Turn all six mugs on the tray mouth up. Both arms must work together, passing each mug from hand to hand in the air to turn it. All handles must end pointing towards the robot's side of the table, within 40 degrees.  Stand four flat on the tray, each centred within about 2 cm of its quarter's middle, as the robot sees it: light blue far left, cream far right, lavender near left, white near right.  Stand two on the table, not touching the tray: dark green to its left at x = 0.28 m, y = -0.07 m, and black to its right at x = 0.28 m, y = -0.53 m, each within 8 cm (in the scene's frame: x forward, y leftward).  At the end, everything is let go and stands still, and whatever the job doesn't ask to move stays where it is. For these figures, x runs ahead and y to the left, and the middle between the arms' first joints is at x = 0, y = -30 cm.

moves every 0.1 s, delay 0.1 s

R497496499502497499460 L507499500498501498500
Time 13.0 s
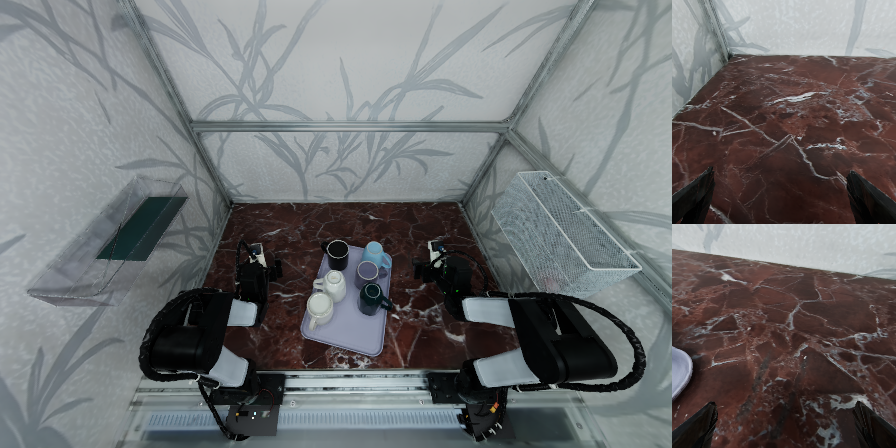C550 R586681361492546589599491513094 L436679360481535592598507517094

R494492498504494498460 L514497501495502496500
R488486497507489497461 L526494502492503494500
R483479496510485496481 L534487504491504492500
R479470496514482495490 L539487504489503490500
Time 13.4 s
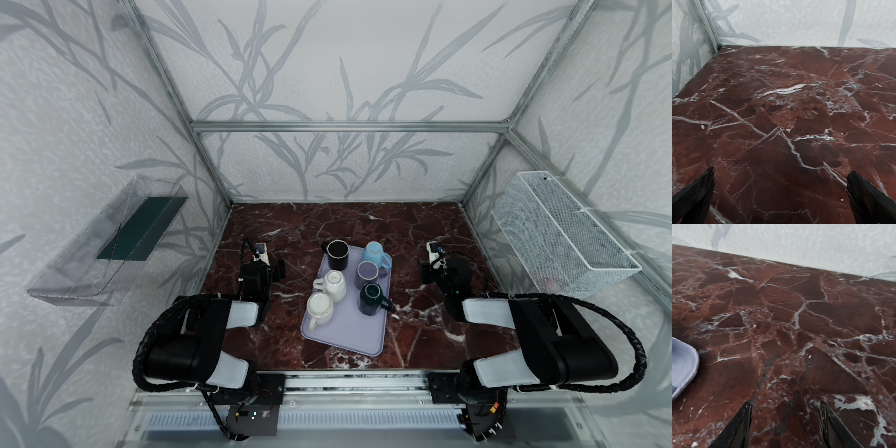C550 R584681360488545588598490519042 L441679359486541590599505513094

R476465495517479494500 L539493500485502490500
R473462493518477494500 L540498497481501490500
R472462492519476493500 L539499495479500491500
R470460491519476493500 L538498494478499492500
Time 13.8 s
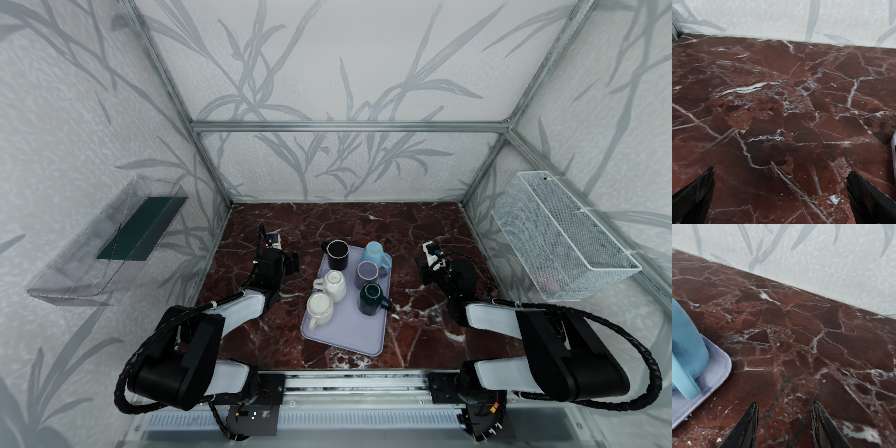C550 R578673358473535590592482535037 L456675362496552585600496507094

R468460489519476493500 L537497493477498493500
R467459487520475494500 L537500492476497495500
R466459486520475494500 L536505490474496497500
R465459486520475494500 L535507487474496499500
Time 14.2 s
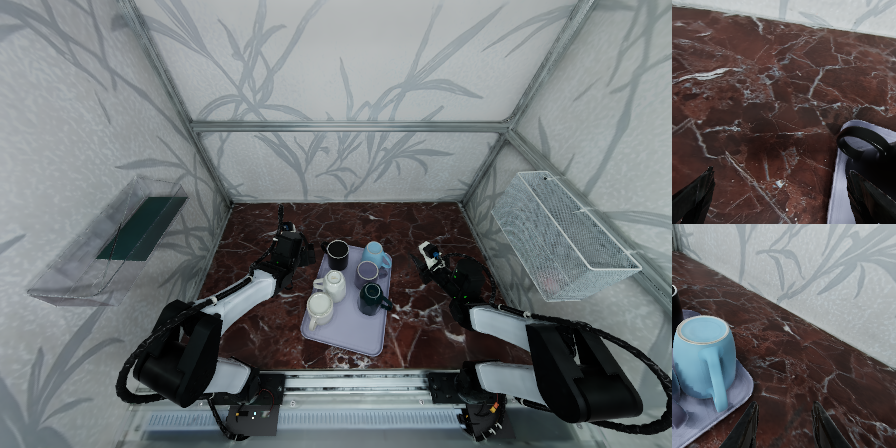C550 R570663356455522587581469550037 L471670363503566575599489506094

R464457486520475494500 L534505486475495501500
R462454486521474494500 L534502486476495503500
R463451487522475495500 L534501487477495504500
R464454485522475495500 L532500487478495505500
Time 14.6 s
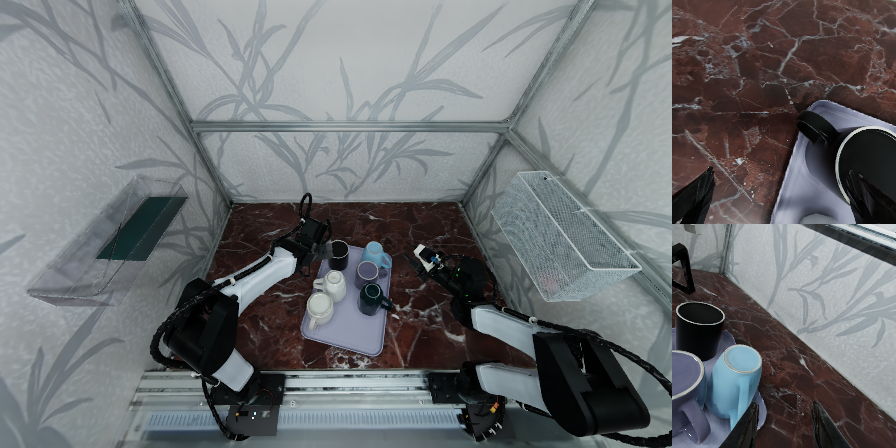C550 R560653352437512577566456561037 L486669363504580559599489508094

R466456484521475495500 L531501486479495506500
R467458484521475495500 L530501485480495507500
R469460484521476495500 L528502484481496507500
R477471486516482496500 L515504484485496506500
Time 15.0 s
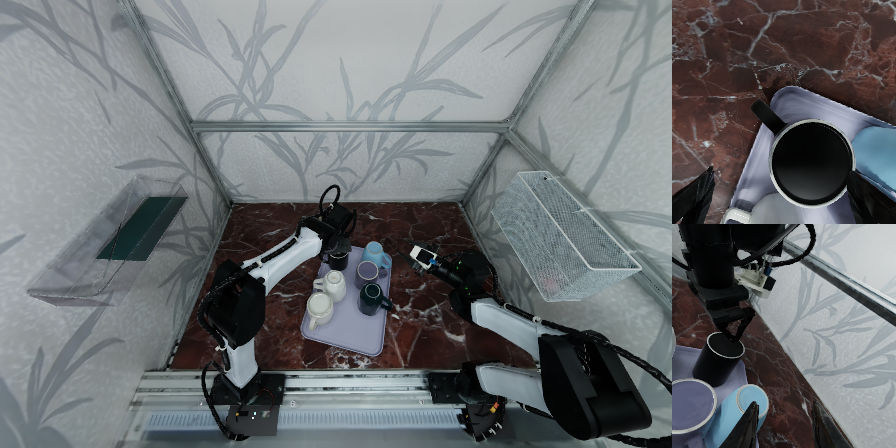C550 R551642349422503562549442565037 L500667363501589546599493511094

R480477487515483496500 L508505485487496506500
R481481489513484496500 L504506486488496506500
R482481490513485496500 L506504490490497505500
R484482491512486497500 L504504490492498504500
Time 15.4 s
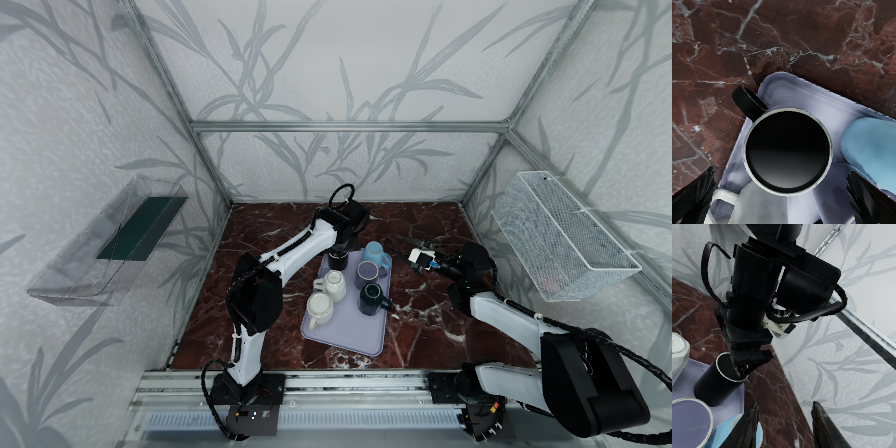C550 R545635345413498549536431563037 L505667362497593538599498514094

R486485491511488497500 L499504489494499503500
R488488493509489498500 L497503491496499503500
R489489494509491498500 L498502493497499502500
R492490496507493498500 L498502493497499502500
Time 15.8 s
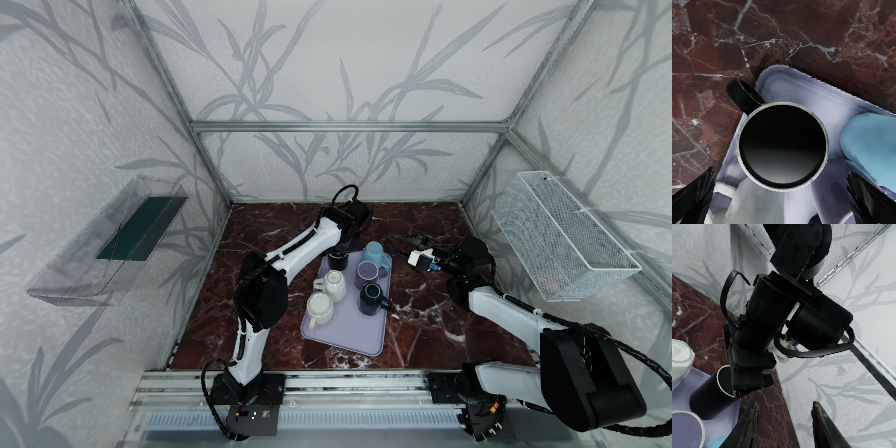C550 R541632343408497539528425560037 L506668361495594534599499515094

R492490496507493498500 L498502494497499502500
R492490496507492499500 L499501495
R491492496506492498500 L500500497
R493494497504494499500
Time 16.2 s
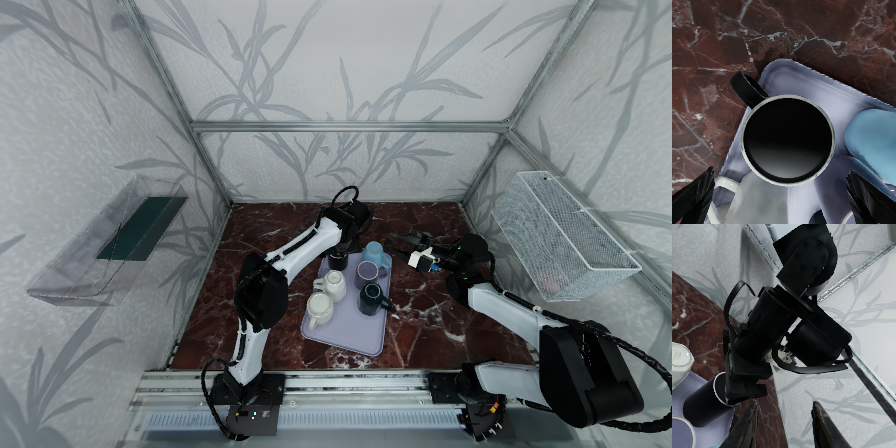C550 R540629342405496532523421556037 L505668359494594532599501516094

R495494498503496499500
R497497499501497500500
R497497500
R497497501
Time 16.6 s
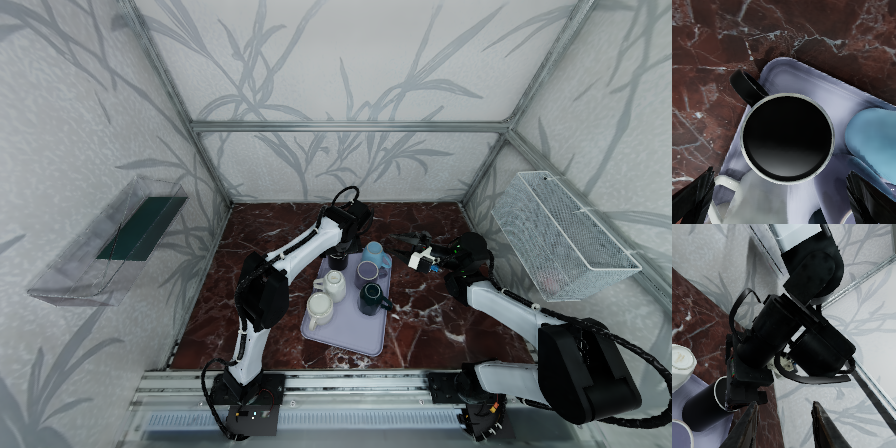C550 R539629341404495529520419555037 L505668359493595532599501516094

R498497501
R498497501
R499498500
hold
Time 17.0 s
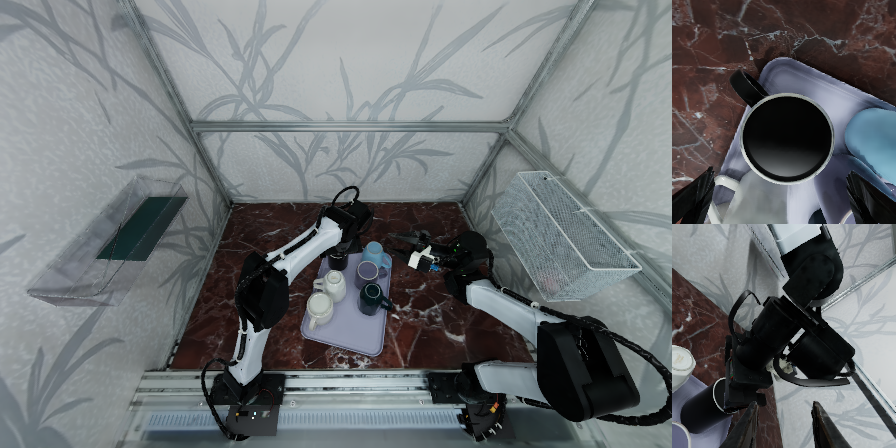C550 R538628341404495528520419555037 L505668359494595532599501516094

hold
hold
hold
L501501501
L502501502500501500500
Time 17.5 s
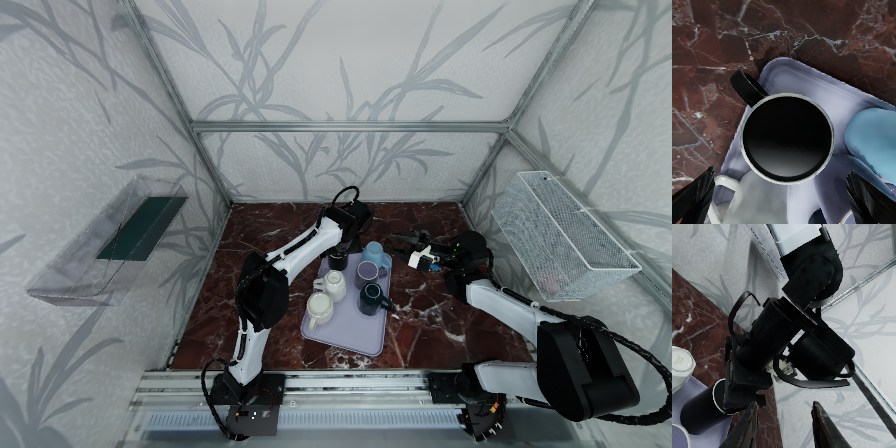C550 R538628341404495527520419555037 L505668359494595532599501516094

L502507505
L501513506
L501524510
L500532514
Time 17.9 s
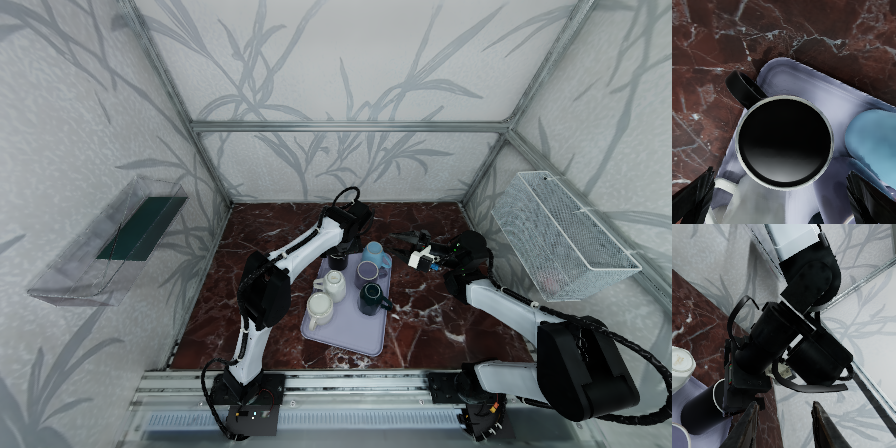C550 R538628341404495527520419555037 L506669360493595532599502516094

L499537514
L498538514
L496528513
L496519512
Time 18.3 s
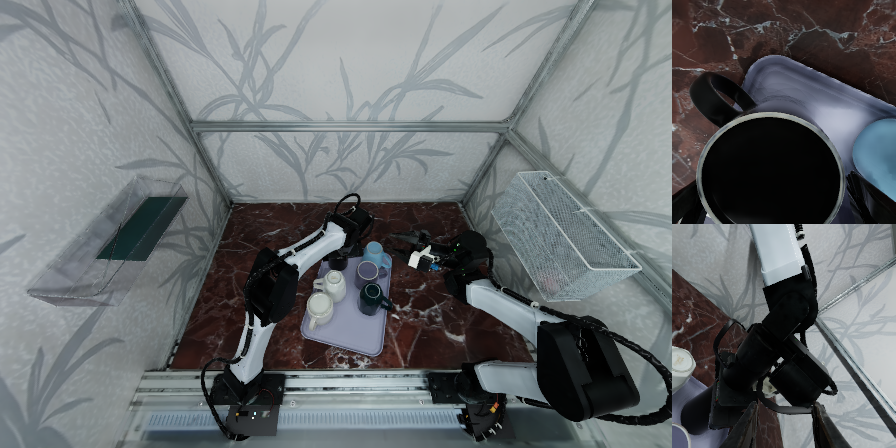C550 R538628341404495527520419555037 L507680362493595531599502515094

L496510509
L497507506
L496506503500502500460
L495506502499502500460
